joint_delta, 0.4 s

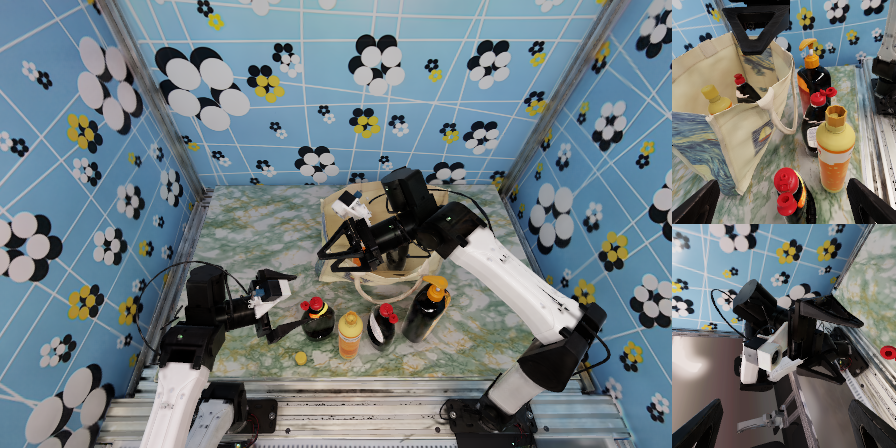R joints 42 95 104 -48 -60 44, 206 70 382, -28 91 -31, 28 -23 -93, 91. L joints -3 39 41 -37 60 44, 180 147 266, 36 -89 -29, -93 -31 -20, 92. Camera -112 63 898, 62 0 -79, 0 -100 0

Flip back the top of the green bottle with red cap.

R500500500500500500501 L500494491503492484501
